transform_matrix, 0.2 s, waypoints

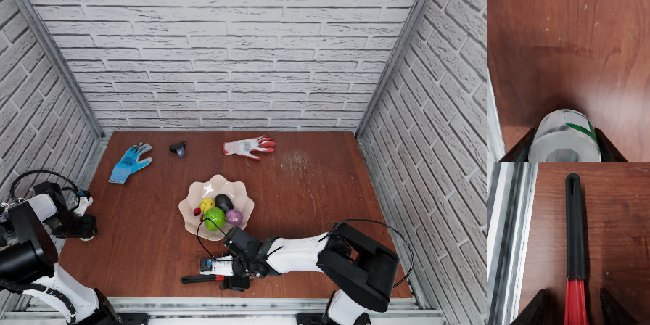R 131 4 14, -5 56 -83, 100 6 -2, 48. L 272 464 25, 16 1 -99, 0 -100 -1, 53. Camera -118 -48 870, 63 -1 -77, -1 -100 1
right matrix: -0.043 0.998 -0.051 0.131 0.826 0.065 0.560 0.004 0.562 -0.018 -0.827 0.014; gripper: 0.048
left matrix: 0.987 0.001 0.161 0.272 0.000 -1.000 0.006 0.464 0.161 -0.006 -0.987 0.025; gripper: 0.053

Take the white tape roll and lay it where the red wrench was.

right matrix: -0.041 0.998 -0.045 0.133 0.819 0.059 0.571 0.009 0.572 -0.013 -0.820 0.015
left matrix: 0.987 -0.008 0.159 0.268 -0.008 -1.000 -0.002 0.461 0.159 0.001 -0.987 0.019; gripper: 0.072
